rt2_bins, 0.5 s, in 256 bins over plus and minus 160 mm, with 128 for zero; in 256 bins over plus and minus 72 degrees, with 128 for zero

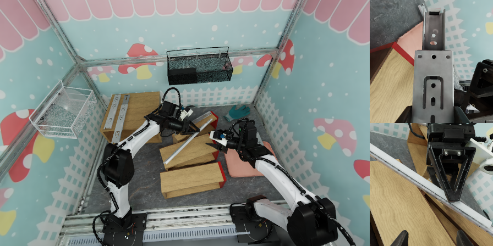R 296 -125 238, 47 82 -33, 85 -32 41, 49. L 359 -63 222, -9 -90 -43, -41 -36 84, 41. Camera -104 2 863, 63 -2 -77, -6 -100 -3

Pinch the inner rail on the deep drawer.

0 148 102 125 127 198 91 122 145 127 123 164 79 98 255
